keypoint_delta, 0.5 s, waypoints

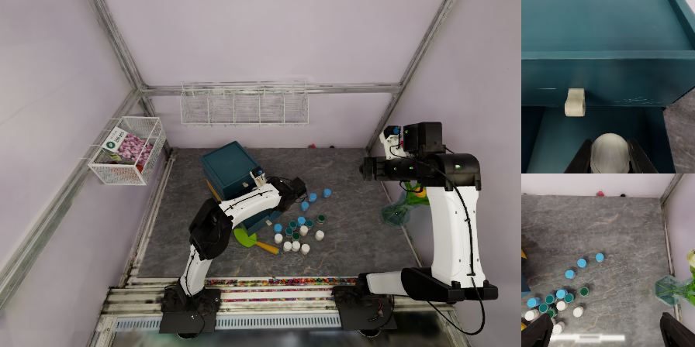R 362 500 421, -1 77 64, 100 0 2, 89. L -11 718 486, -49 57 66, 81 1 59, 32. Camera 891, 1 78 62, 100 -1 0

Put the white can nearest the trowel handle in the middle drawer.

R500500500500500500500500500 L502501503496500498505500505
